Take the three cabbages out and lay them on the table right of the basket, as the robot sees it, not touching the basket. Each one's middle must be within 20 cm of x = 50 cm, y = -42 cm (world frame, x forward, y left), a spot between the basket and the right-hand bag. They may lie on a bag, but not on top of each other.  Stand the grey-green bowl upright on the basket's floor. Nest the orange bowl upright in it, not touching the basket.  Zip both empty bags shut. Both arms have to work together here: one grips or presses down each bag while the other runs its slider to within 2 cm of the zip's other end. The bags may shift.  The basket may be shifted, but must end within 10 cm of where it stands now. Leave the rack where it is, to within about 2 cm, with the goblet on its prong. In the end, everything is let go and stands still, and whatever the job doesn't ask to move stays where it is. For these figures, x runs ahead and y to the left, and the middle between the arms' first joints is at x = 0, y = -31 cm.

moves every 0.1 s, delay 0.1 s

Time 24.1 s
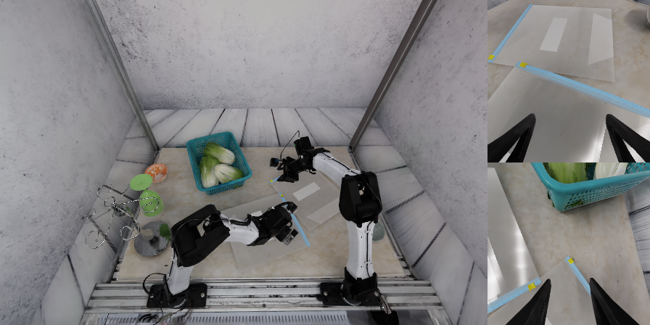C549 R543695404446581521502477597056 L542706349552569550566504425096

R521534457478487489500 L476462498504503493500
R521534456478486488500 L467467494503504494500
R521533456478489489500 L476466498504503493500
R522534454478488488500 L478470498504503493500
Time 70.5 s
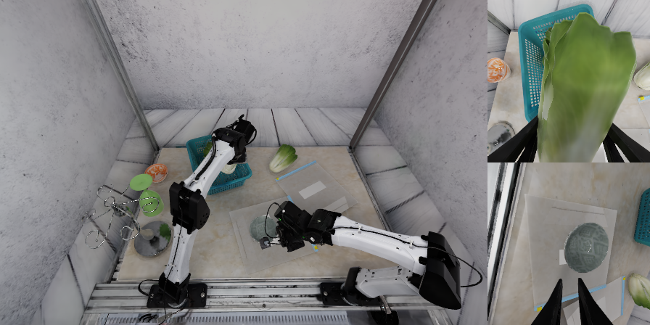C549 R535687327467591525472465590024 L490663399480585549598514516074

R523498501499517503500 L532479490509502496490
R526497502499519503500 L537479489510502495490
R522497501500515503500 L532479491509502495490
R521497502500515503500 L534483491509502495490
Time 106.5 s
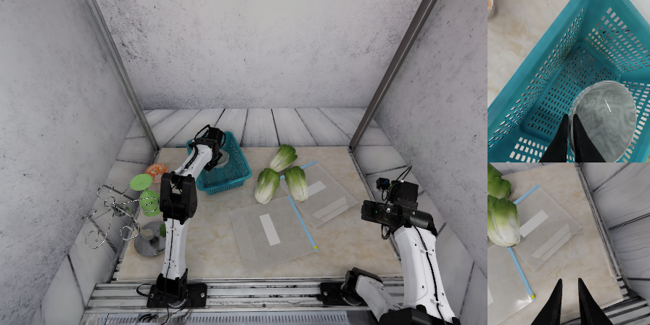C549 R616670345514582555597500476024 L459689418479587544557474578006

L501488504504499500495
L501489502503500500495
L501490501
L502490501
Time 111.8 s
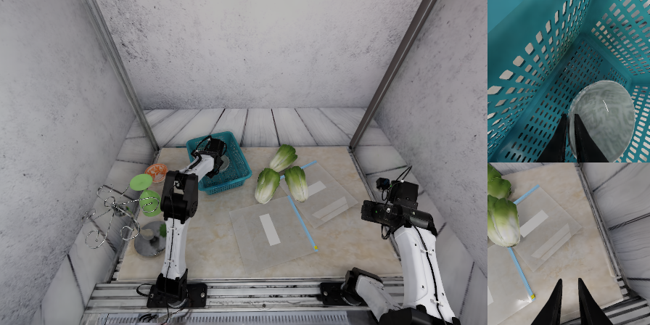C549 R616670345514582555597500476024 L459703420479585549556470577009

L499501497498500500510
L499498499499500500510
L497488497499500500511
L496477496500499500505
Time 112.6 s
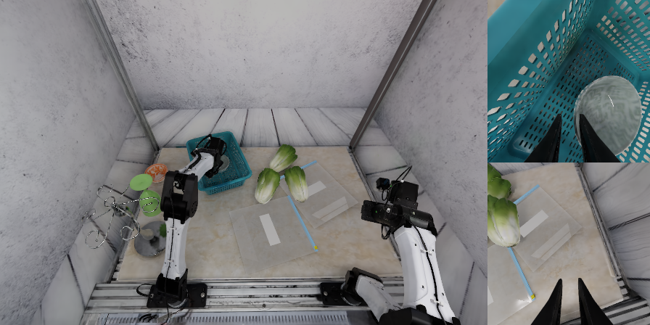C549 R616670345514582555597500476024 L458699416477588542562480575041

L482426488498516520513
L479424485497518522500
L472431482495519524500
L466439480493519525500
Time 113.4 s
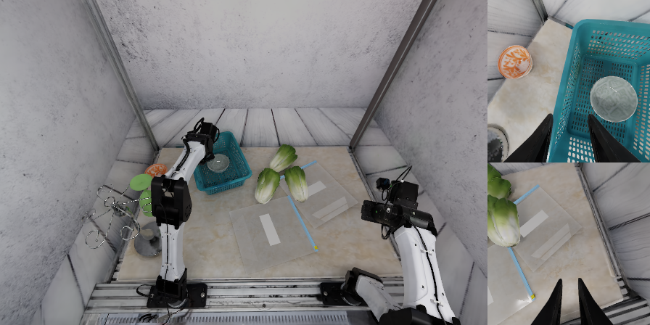C549 R616670345514582555597500476024 L442675410462583541585515550047

L459491495497515519500
L467492498499513516500
L464492503501513517500
L461491507503514518500
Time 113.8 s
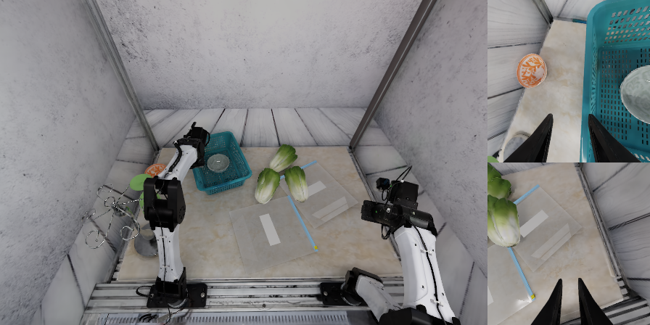C549 R616670345514582555597500476024 L434681407457582538588529537047

L468488507504512516500
L466491508503513517500
L466492511504514518500
L471491509504512516500
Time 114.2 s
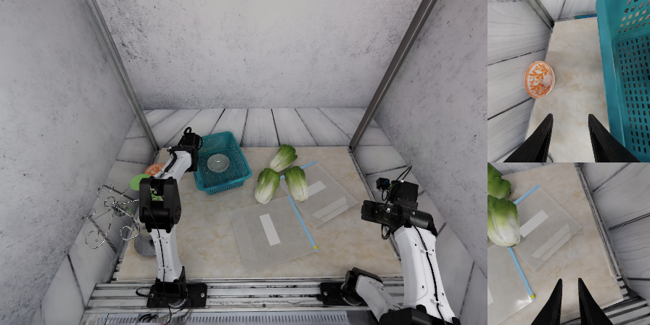C549 R616670345514582555597500476024 L424688407452578540588543521047

L471491510504511515500
L474487512505510514500
L476489511505510514500
L478489509505508513500
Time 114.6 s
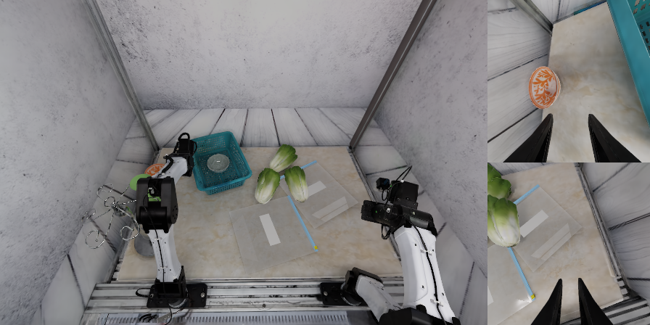C549 R616670345514582555597500476024 L418692408449575543585552511047

L483486508505506510500
L485485509506505509500
L486486508506504508500
L486489505505503507500
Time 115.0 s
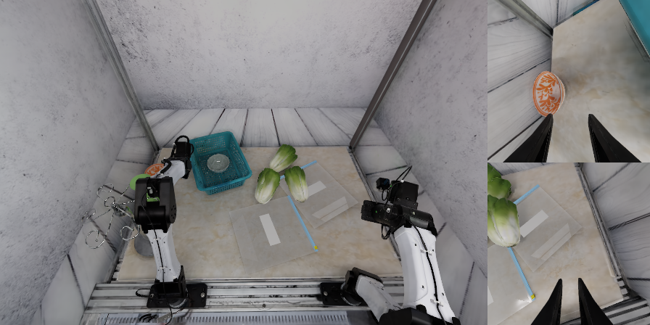C549 R616670345514582555597500476024 L415693409448572546582557504047

L486490504504502507500
L486490505504502507500
L487491505504502507500
L488492504504501506500
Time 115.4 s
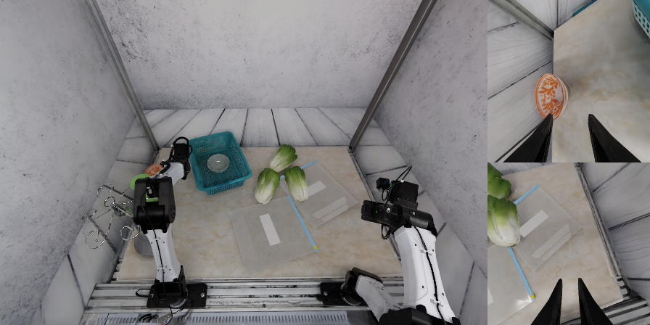C549 R616670345514582555597500476024 L413694409446570548580560501047

L490492503504500505500
L492492502504500504500
L493492502504499503500
L493492501504499503500
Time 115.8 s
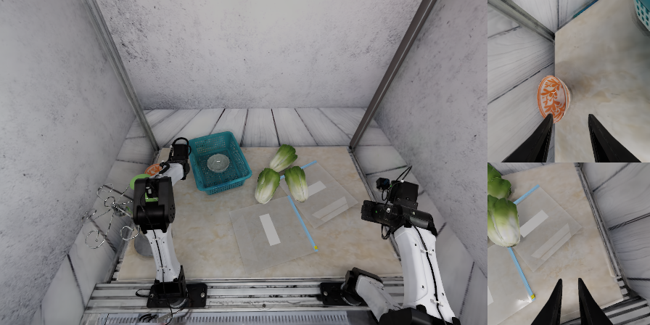C549 R616670345514582555597500476024 L412694410446568549578562500047

L493491501504499502500
L494492501504499502500
L496491501503499501500
L498491502503499501500
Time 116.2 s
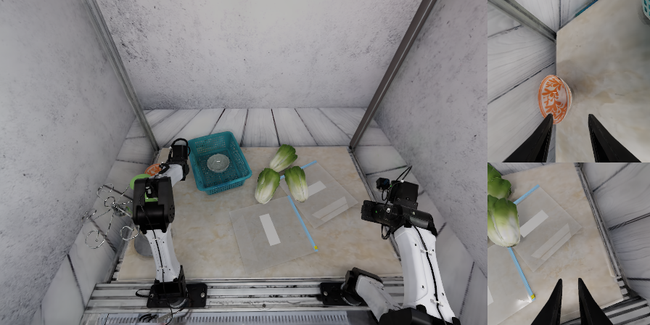C549 R616670345514582555597500476024 L411694410444567549577563502047

L499491501
L500492501
L500493500
L501494500
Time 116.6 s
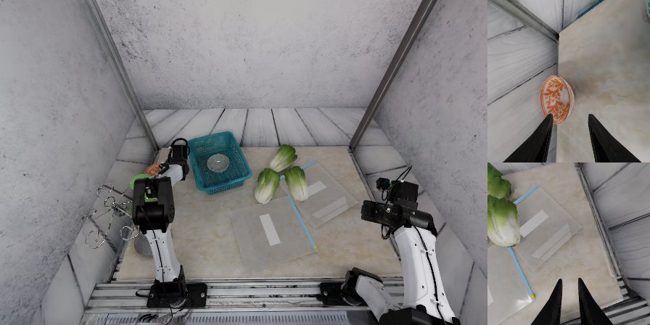C549 R616670345514582555597500476024 L410692410444566550577564503047

L501497500
hold
hold
hold
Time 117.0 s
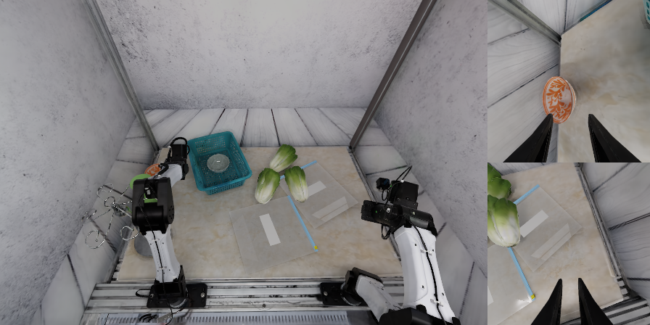C549 R616670345514582555597500476024 L410692410444565551577564504047

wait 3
L497507503
L493513506499500501500
L490521510
L488529512
L489530511
L491528511
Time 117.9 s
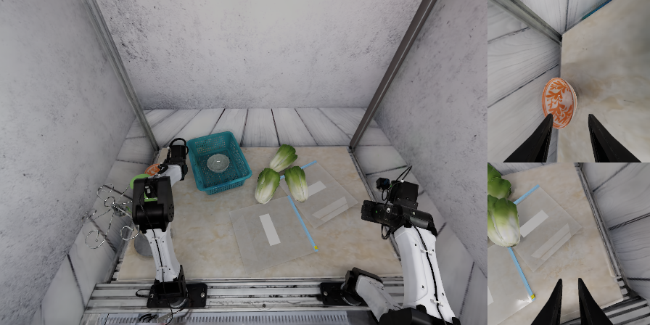C549 R616670345514582555597500476024 L407696411443565550576564504047

L494521512
L494519513
L495519512
L496518511
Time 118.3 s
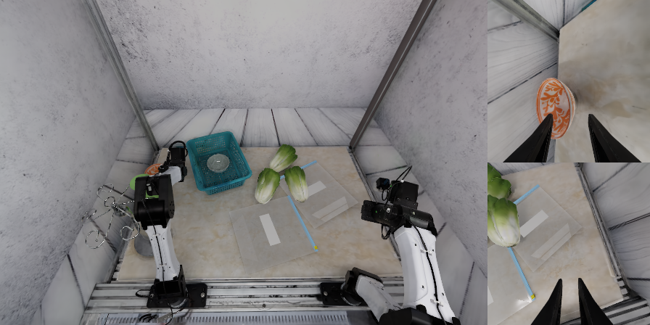C549 R616670345514582555597500476024 L405700413442564550576565504047

L497517510
L498517510
L497519510
L497520509
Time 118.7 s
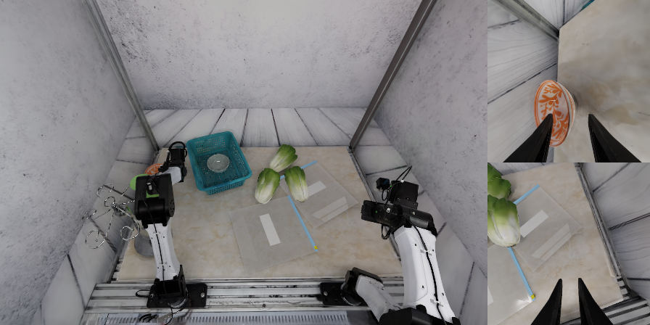C549 R616670345514582555597500476024 L405701414441564550575565505047

L498518508
L500515507
L501513507
L501512507
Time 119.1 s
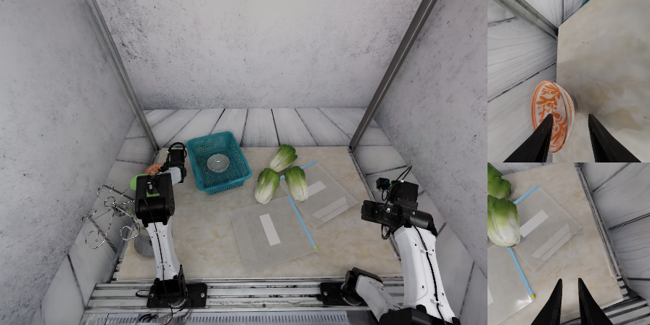C549 R616670345514582555597500476024 L404703414441564550575566505047

L501512507499502499460
L501513506499502499460
L501512504499502499472
L501511501499501499493
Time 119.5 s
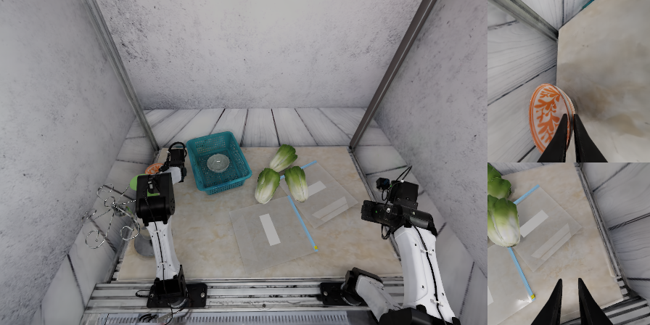C549 R616670345514582555597500476024 L404704416443564551576565504005

L500508499499500500495
L500505498
L500505498
L500505498
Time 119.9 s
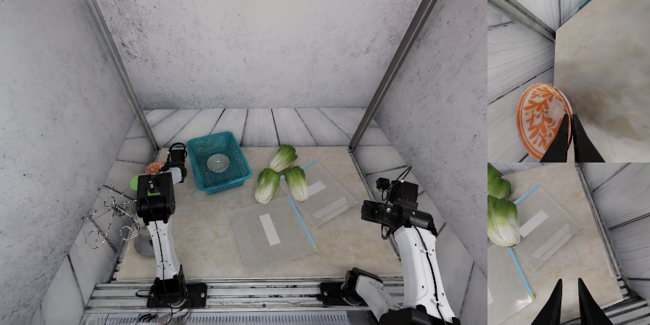C549 R616670345514582555597500476024 L404704417443563552576565504005

L500505497
L500505497
L500505497
L500505497
L500504497
L500504497
L500504497
L500504497
L500504497
L500504497
L500504497
L500504497
L500504497
L500504497
L500504497
L500504497
L503496495
L505487493
L511467487498501498496
L517447482498501497496
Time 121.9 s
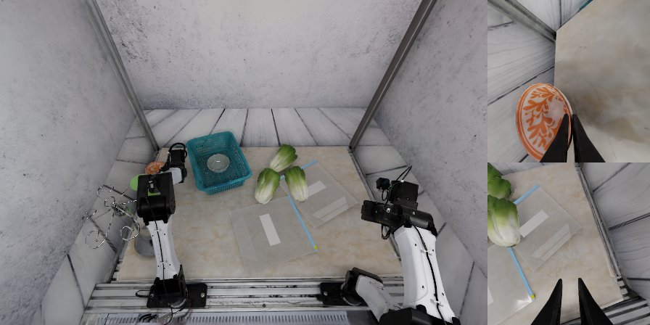C549 R616670345514582555597500476024 L404704415443566549576565502005

L524426480500502496496
L520428491505502498496
L515430505511502500496
L516417509514502500496
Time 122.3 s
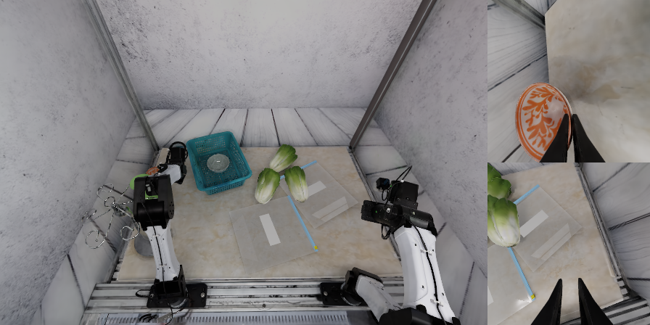C549 R616670345514582555597500476024 L409700407447574542580560495005

L512423512515501501496
L510422515517501502496
L506426520519501503496
L518415519519501501496
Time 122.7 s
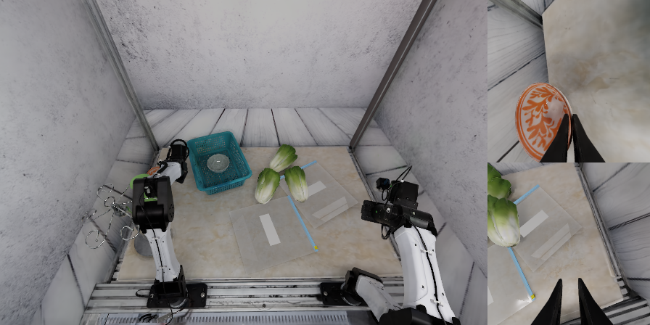C549 R616670345514582555597500476024 L412697405449576540581558492005

L517418519518501502496
L515420520519501502496
L507428518519501503496
L516418513518501501496
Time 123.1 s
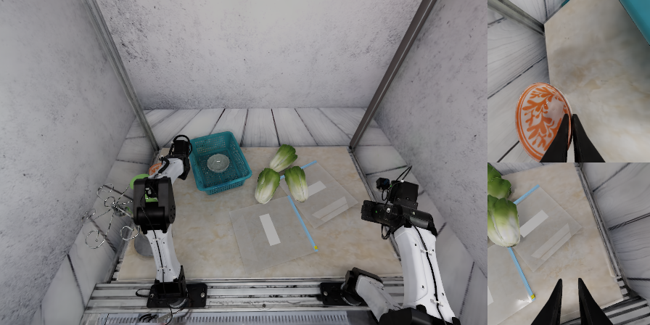C549 R616670345514582555597500476024 L416692406451577540582557492005

L515420514518501501496
L513420516519501502496
L508427516520501502496
L516428516518501501496
